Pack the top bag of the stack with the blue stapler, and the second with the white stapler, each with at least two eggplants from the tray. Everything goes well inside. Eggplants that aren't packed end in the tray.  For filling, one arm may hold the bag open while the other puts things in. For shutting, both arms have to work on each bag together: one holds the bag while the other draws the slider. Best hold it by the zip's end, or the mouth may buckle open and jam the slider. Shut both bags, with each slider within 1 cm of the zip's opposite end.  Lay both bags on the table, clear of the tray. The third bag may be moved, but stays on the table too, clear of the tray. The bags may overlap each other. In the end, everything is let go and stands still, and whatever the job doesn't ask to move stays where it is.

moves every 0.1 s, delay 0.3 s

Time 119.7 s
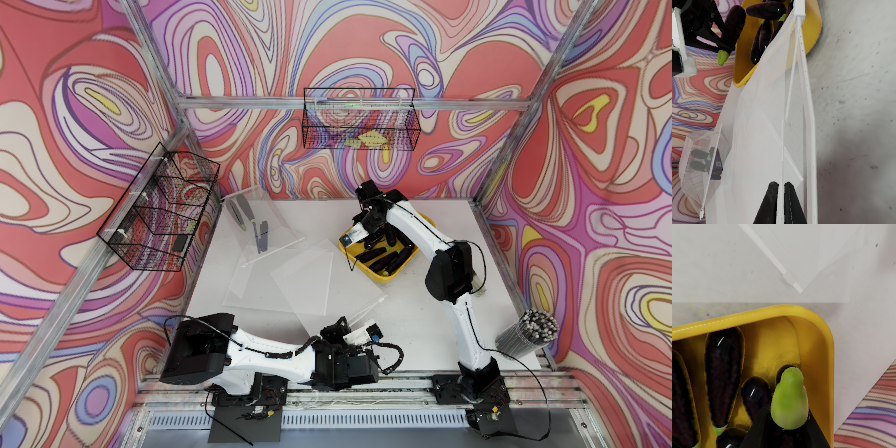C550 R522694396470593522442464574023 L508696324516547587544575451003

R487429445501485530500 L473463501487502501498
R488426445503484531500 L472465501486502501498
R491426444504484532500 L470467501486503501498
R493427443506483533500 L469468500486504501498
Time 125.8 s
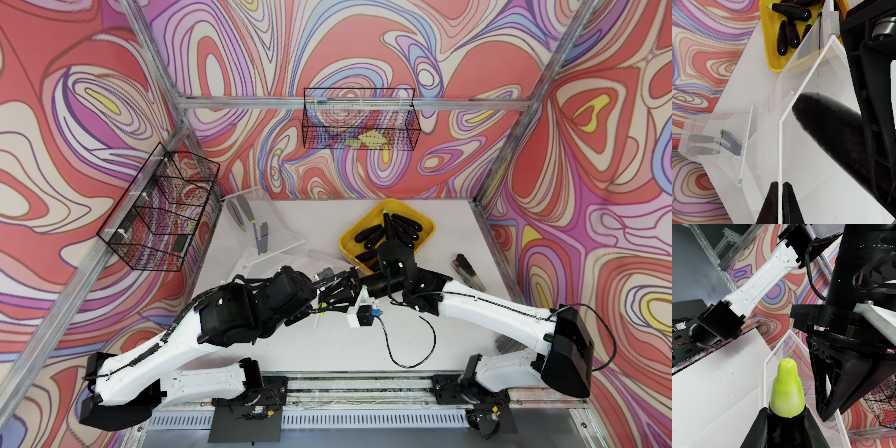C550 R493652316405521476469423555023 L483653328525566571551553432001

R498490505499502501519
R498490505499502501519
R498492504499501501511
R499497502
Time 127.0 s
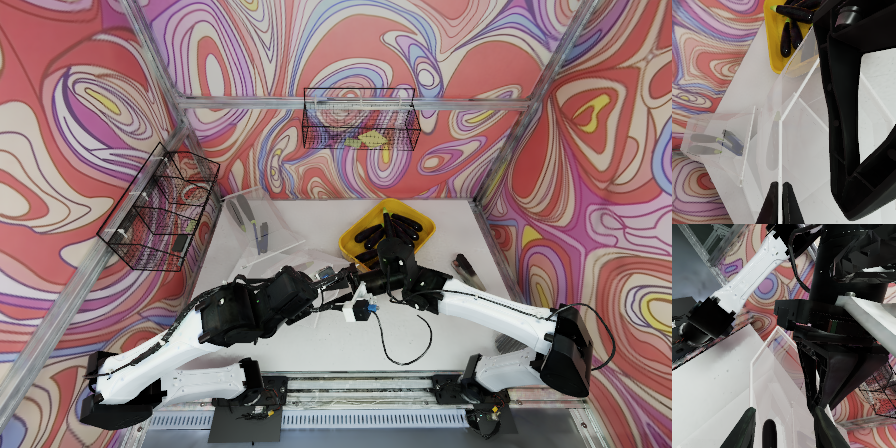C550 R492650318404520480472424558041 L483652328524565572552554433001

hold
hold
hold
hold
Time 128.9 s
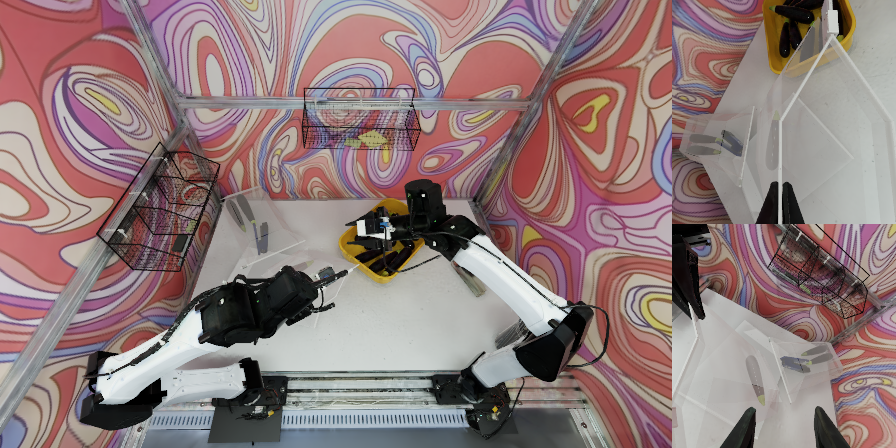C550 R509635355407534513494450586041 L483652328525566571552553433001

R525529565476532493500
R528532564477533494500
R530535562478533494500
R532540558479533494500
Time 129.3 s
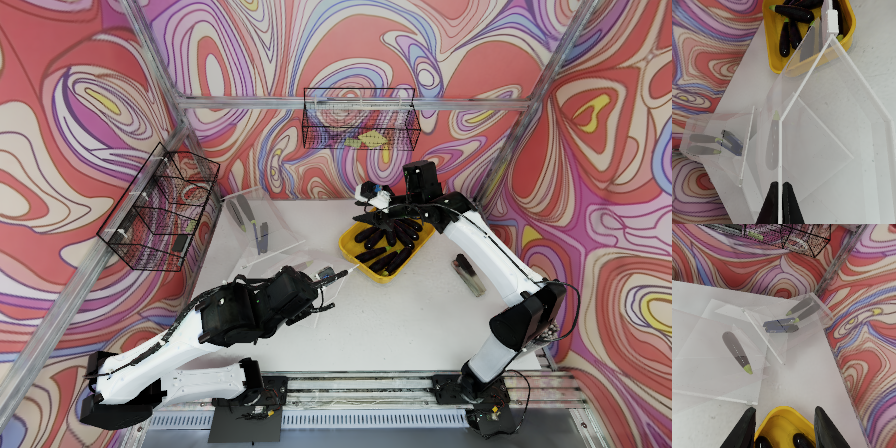C550 R515640378417547531519471594041 L483652328525566571551553433001

R533542556480533495500
R534547552480533495500
R536549550481534495500
R536553546482534495500
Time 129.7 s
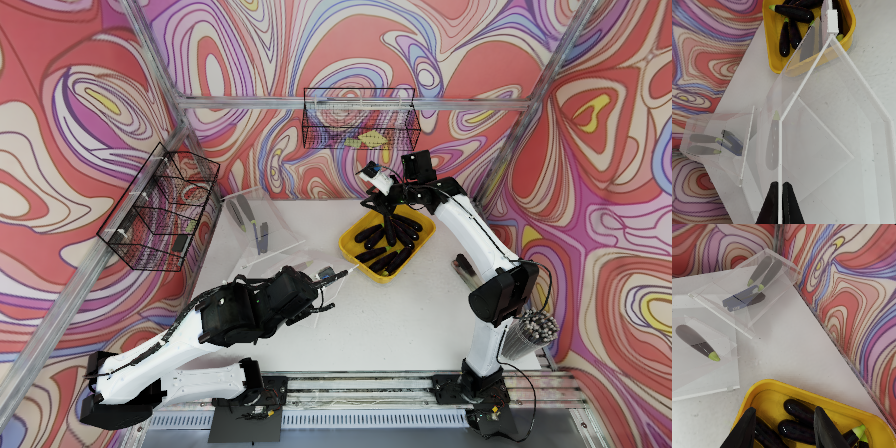C550 R524649398432558545547488587041 L483652328525566571551553433001

R537556542483534495500
R536560538484533494500
R536561535486533494500
R534562530487532493500
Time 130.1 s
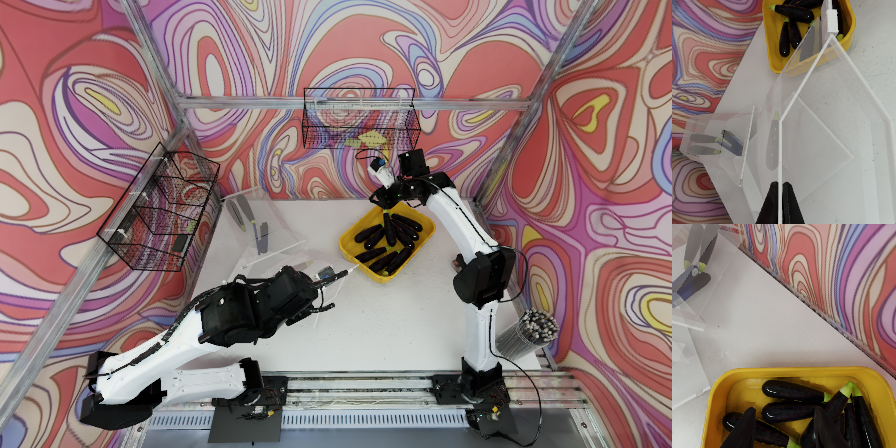C550 R535664414451570552573500569041 L483652328525566571551553433001

R533561525488530493500
R528553520491527493500
R526548516492524493500
R520536510495519494500
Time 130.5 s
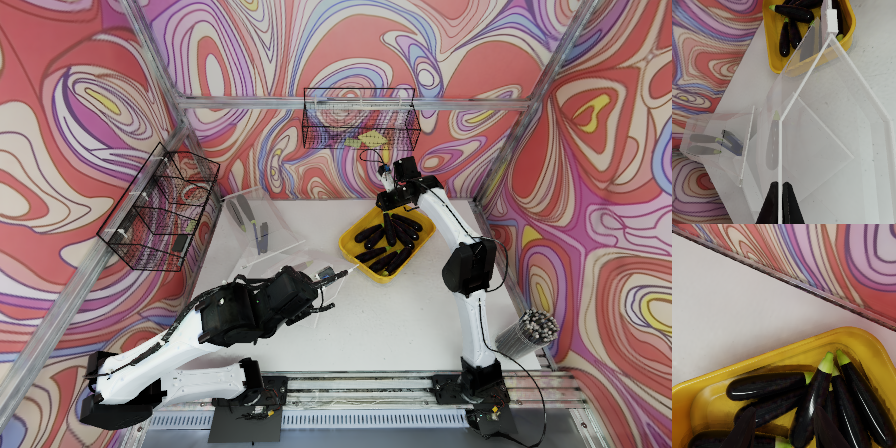C550 R544683425471580552590505543041 L483652328525566571551553433001

R516527508497515495500
R513518504498510496500
R509514503499507497500
R507511502499504497500
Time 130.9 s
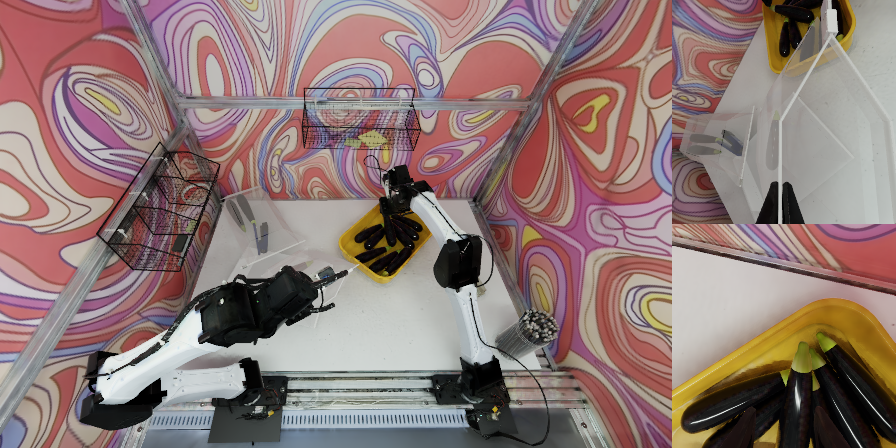C550 R550697429486585550597503523041 L483652328525566571551553433001

R505510502499503497500
R505510501499502497500
R504510501499502497500
R504509501499501497500
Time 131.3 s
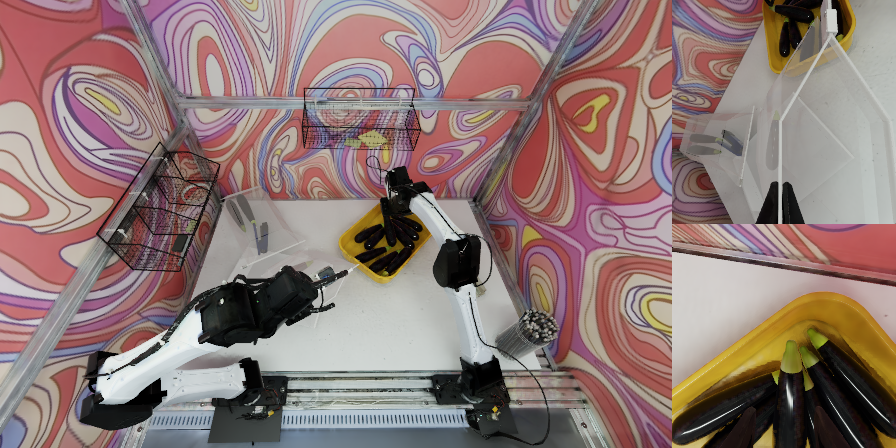C550 R552698430490586550599502517041 L483652328525566571551553433001

R503509500
R502508500
R501504500
hold
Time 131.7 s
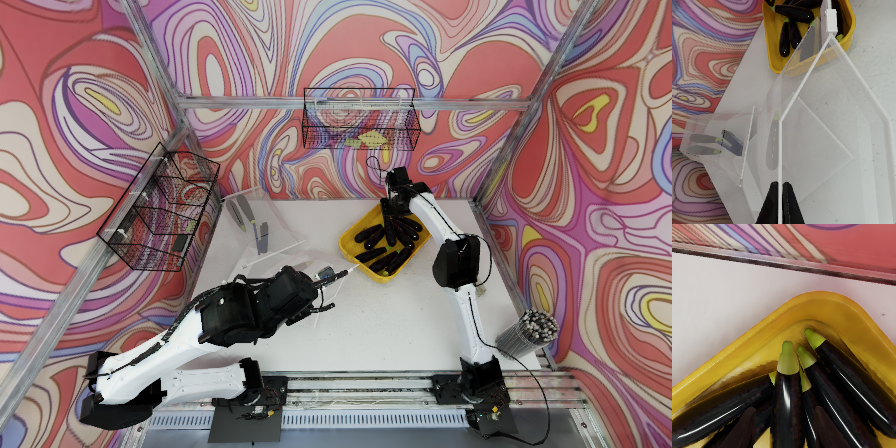C550 R553699430491586550599501516041 L483652328525566571551553433001

hold
hold
R499515503
R499530506
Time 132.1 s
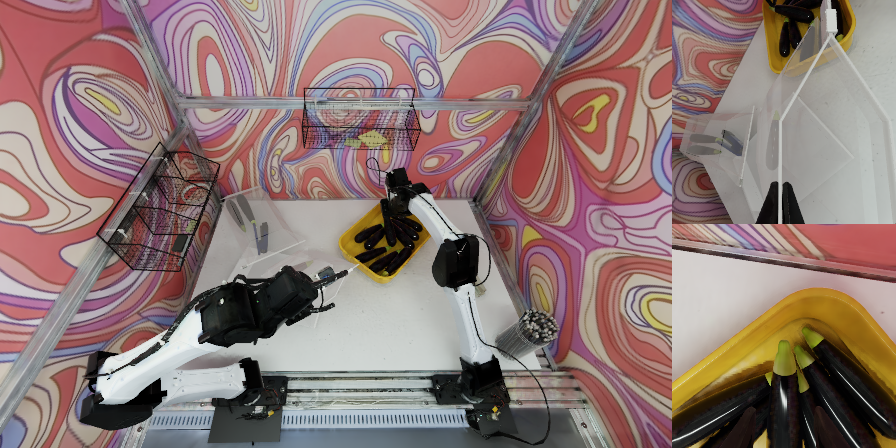C550 R553700430493586550599500515041 L483652328525566571551553433001

R498537510
R498536514500499500500
R497525516
R498514515
R497498514504499502500
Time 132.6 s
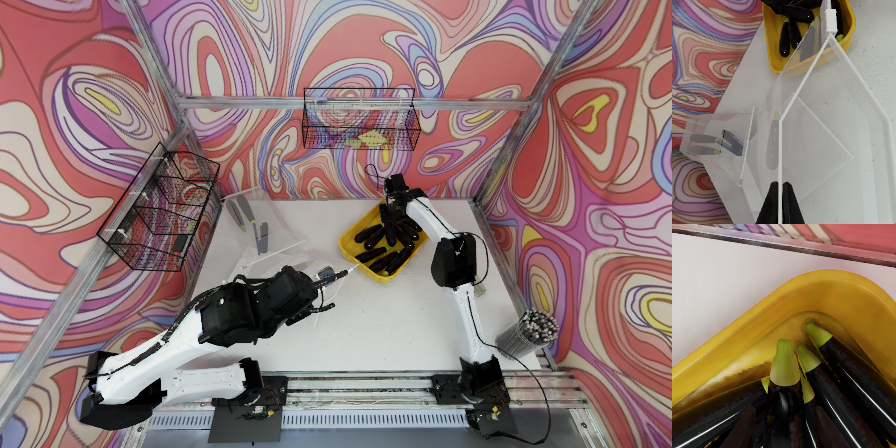C550 R553710430493588547599499515041 L483652328525566571551553433001

R497493511504499502500
R497493508503498501500
R497494505502498501500
R497494504
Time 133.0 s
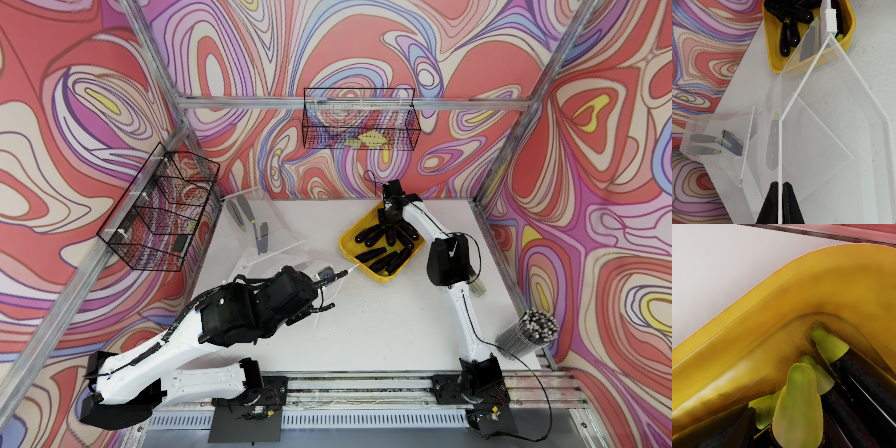C550 R553717433494588547599499514041 L483652328525566571551553433001

R498494503
R498494503502498501495
R498495502501499501495
R498496502501499501492
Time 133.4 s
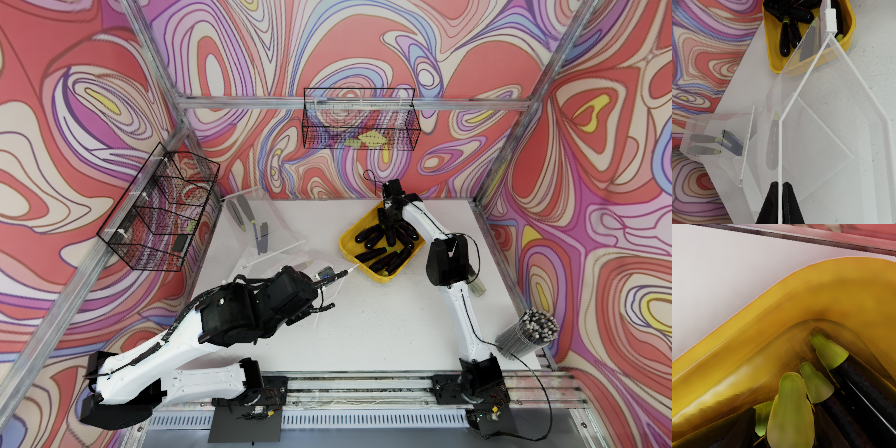C550 R553717434494588548599499515041 L483652328525566571551553433001

R498496502501499501492
R498499499500499501492
R499501499500500501492
R499501499500500501492
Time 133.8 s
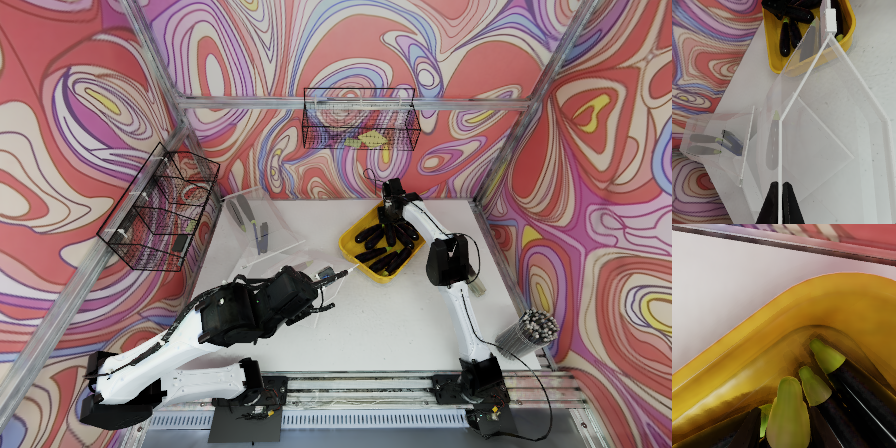C550 R553716435493587549599499515032 L483652328525566571551553433001

R500501499500500500493
hold
hold
hold
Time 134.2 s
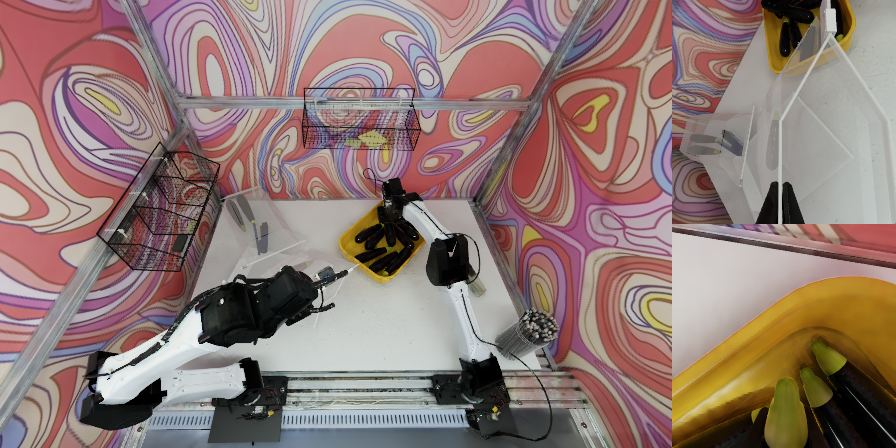C550 R553716435493587549599499516022 L483652328525566571551553433001

R500499498
R500498497
R500498497
R501498497
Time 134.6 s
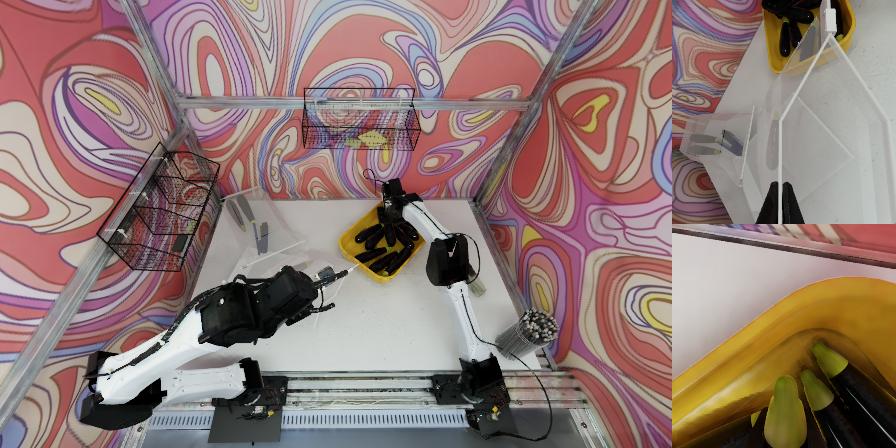C550 R553716436493587550599499516021 L483652328525566571551553433001

R501498497
R500498497
R500497498
R500497498
R500497499
R499496500
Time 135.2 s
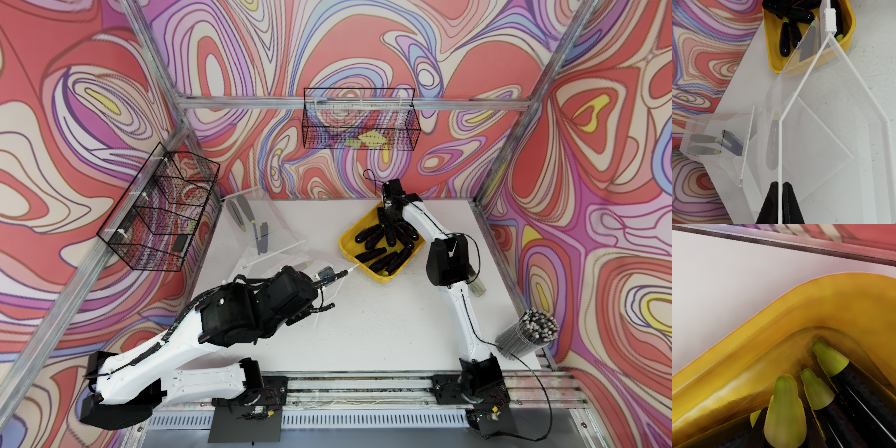C550 R553717435493587549599499516021 L483652328525566571551553433001

R499496501
R499496502
R499477497
R500459492502499502500
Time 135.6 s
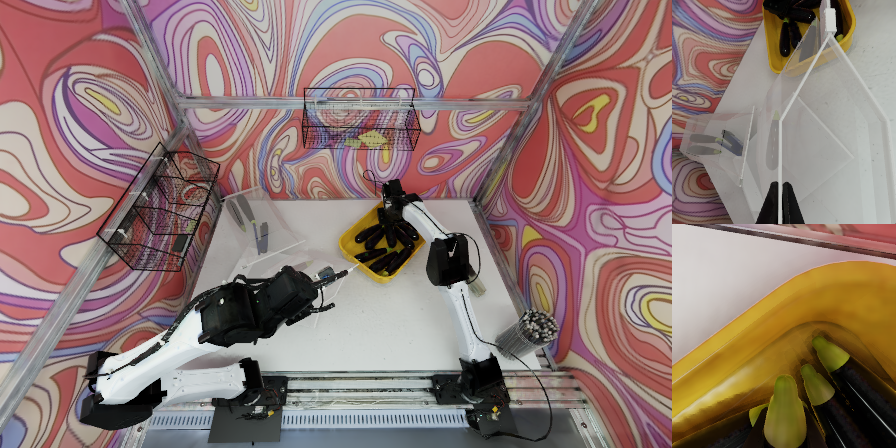C550 R553717434493588548599499516021 L483652328525566571551553433001

R498441483503496503500
R494429479505493505500
R489429469506487507500
R486437463507483509500
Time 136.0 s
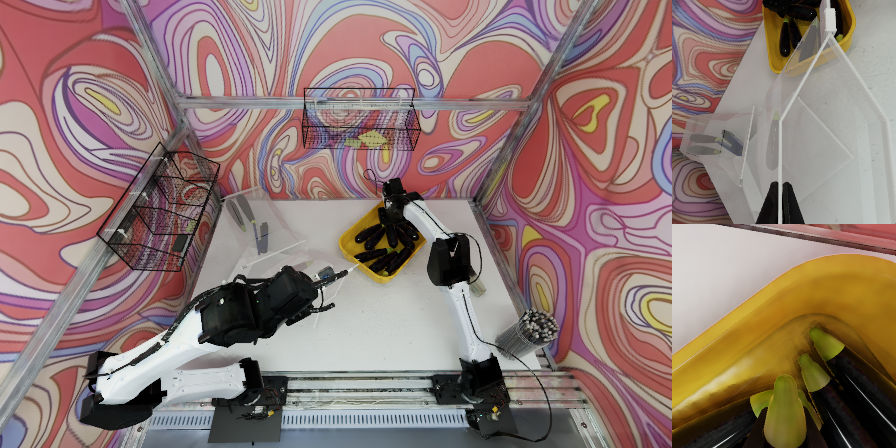C550 R554713432493588546599499516021 L483652328525566571551553433001

R483449455507479509500
R479452455510477511500
R476455454513476512500
R473457452514475512500
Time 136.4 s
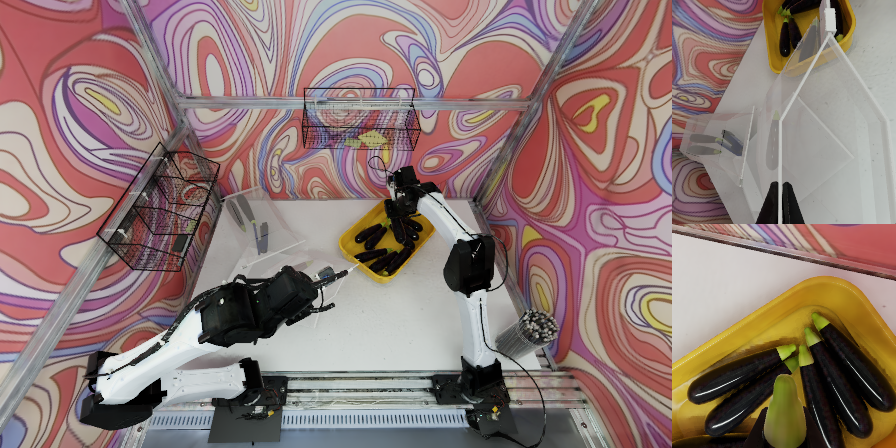C550 R553691420483586548596505526021 L483652328525566571551553433001

R471460449516473512500
R469463447517472513500
R469469444518471513500
R470473443519471513500
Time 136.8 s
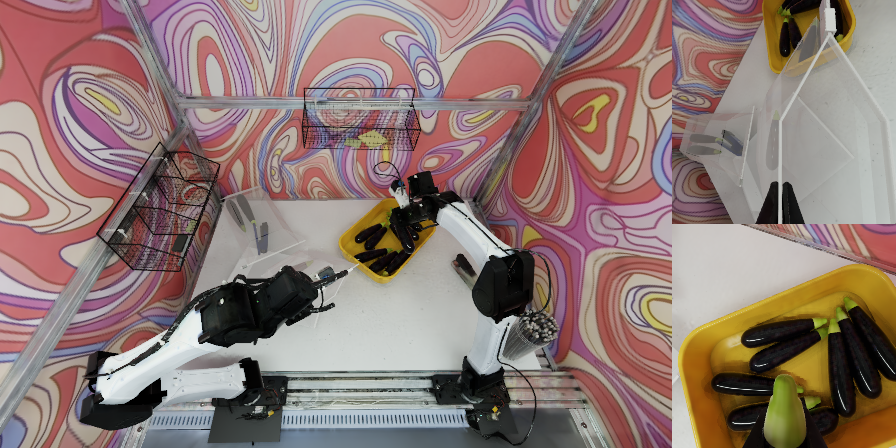C550 R550679400465581548588511545021 L483652328525566571551553433001

R470476442521470513500
R470478441522469513500
R470480440524468513500
R470482439525467514500
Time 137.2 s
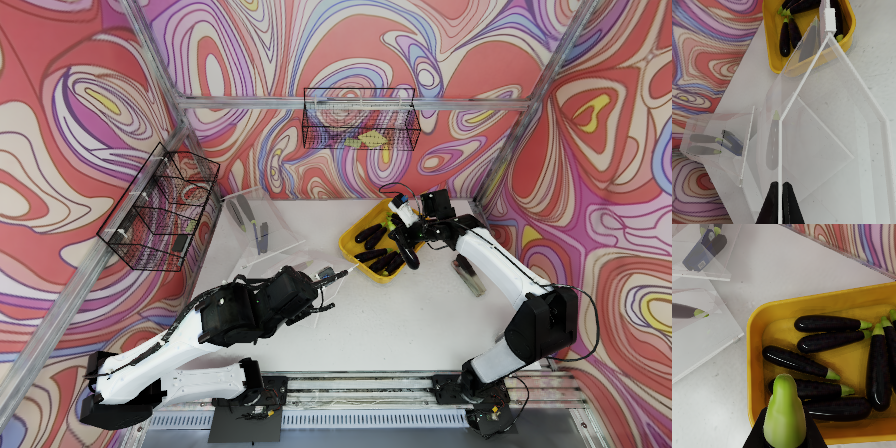C550 R545672378445570545573513567021 L483652328525566571551553433001

R471484437526466514500
R472484436527465515500
R472484435530464515500
R473484434531463516500
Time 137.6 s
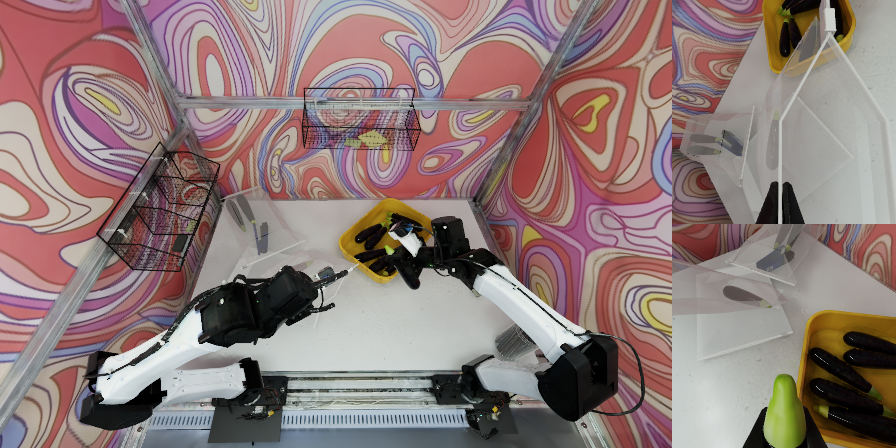C550 R539670356426556538549506587021 L483652328525566571551553433001

R475482433533462517500
R477479433535461518500
R479474434536462520500
R480471435537462521500
